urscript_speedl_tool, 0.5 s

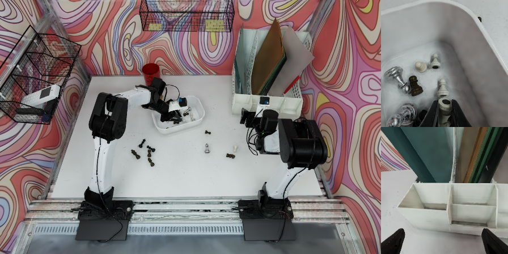R 277 782 610, -6 32 94, 99 11 3, 90. L -63 843 614, 67 75 -1, -1 -1 -100, 18. Camera 879, -1 83 56, 100 1 0

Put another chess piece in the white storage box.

speedl(in_tool([0.000, 0.000, 0.000, 0.00, 0.00, 0.00]), a=5) # right
rq_move(0) # right
speedl(in_tool([0.090, 0.023, -0.110, -0.05, -0.10, -0.20]), a=5) # left
rq_move(168) # left
